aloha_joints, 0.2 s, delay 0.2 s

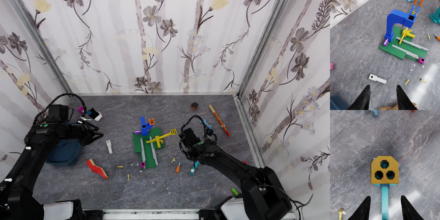R joints 31 78 46 -42 27 58, 268 -236 96, 43 -27 -86, -52 -85 0, 42. L joints 5 73 63 -49 36 44, 312 237 216, 45 -54 -71, -77 -64 0, 36. Camera -128 -65 903, 64 0 -77, 0 -100 0
[0.094, 1.280, 1.096, -0.855, 0.636, 0.769, 0.40, 0.538, 1.353, 0.809, -0.737, 0.466, 1.007, 0.47]

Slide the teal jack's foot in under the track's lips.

[0.094, 1.280, 1.095, -0.855, 0.637, 0.769, 0.41, 0.497, 1.430, 0.732, -0.565, 0.449, 0.963, 0.48]
